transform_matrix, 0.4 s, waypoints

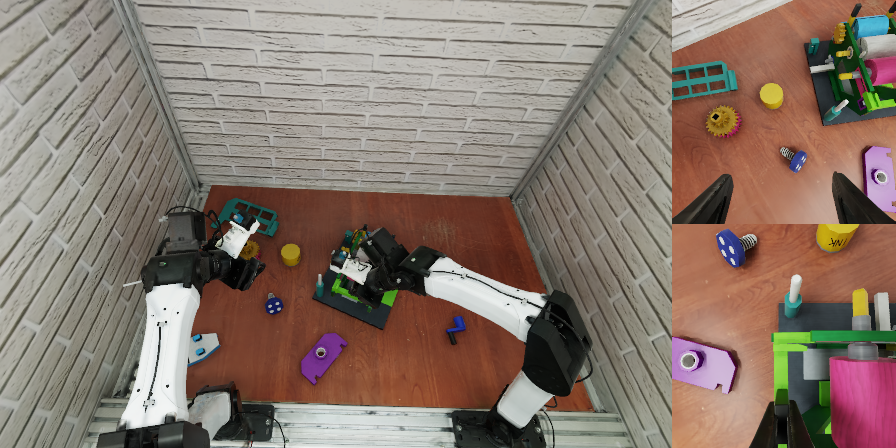R 276 26 141, 19 46 -87, 92 -38 0, 9. L 286 275 251, 58 -36 -73, -53 -85 0, 72. Camera -111 93 905, 61 -2 -79, 2 -100 4
right matrix: 0.334 0.923 0.189 0.276 0.803 -0.384 0.455 0.026 0.493 0.000 -0.870 0.141; gripper: 0.009
left matrix: 0.623 -0.528 0.577 0.286 -0.385 -0.849 -0.362 0.275 0.681 0.004 -0.732 0.251; gripper: 0.072

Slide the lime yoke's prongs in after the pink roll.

right matrix: 0.333 0.922 0.196 0.290 0.804 -0.387 0.451 0.020 0.492 0.008 -0.870 0.141; gripper: 0.000
left matrix: 0.624 -0.528 0.576 0.286 -0.384 -0.849 -0.363 0.275 0.680 0.005 -0.733 0.251
